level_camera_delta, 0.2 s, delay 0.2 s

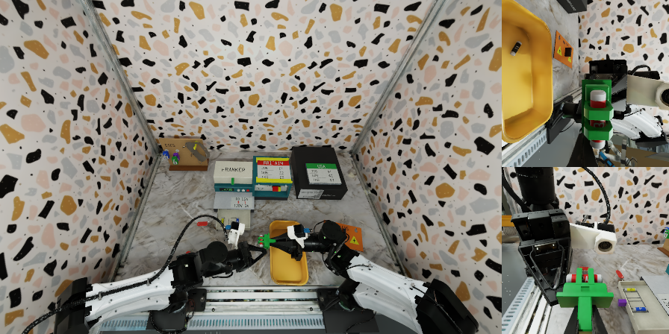R 87 696 242, -100 5 3, 3 1 100, 11. L 52 697 211, 91 27 31, 28 -96 2, 0. Camera 905, 1 78 63, 100 -2 0

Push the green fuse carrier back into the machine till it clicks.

R500499499500500500493 L497487491502498498500
